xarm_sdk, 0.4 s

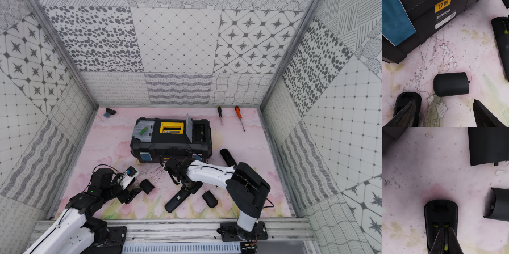R 200 -89 45, 14 -16 -98, -74 -67 1, 3. L 193 180 89, 47 -52 -71, -74 -67 0, 69. Camera -86 -51 896, 60 -4 -80, -3 -100 2
right.set_servo_cartesian([200.1, -89.4, 45.1, 179.5, -12.4, -47.8])
right.set_gripper_position(24)
left.set_servo_cartesian([193.4, 180.1, 89.1, 180.0, -44.5, -47.6])
left.set_gripper_position(636)

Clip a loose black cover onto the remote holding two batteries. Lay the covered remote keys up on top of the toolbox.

right.set_servo_cartesian([200.3, -88.4, 73.3, 180.0, -13.4, -47.4])
right.set_gripper_position(20)
left.set_servo_cartesian([193.2, 180.1, 88.9, 179.9, -44.5, -47.6])
left.set_gripper_position(642)
